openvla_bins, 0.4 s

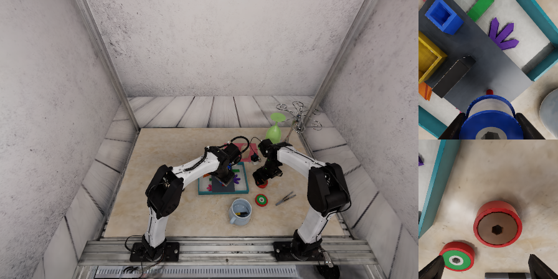R 284 208 910, -3 68 73, 86 -36 36, 89. L 72 197 879, 15 53 83, 73 51 -46, 49. Camera 886, 0 -67 -74

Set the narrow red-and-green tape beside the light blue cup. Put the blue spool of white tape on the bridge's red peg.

129 126 130 126 128 127 241 128 128 128 128 128 128 18
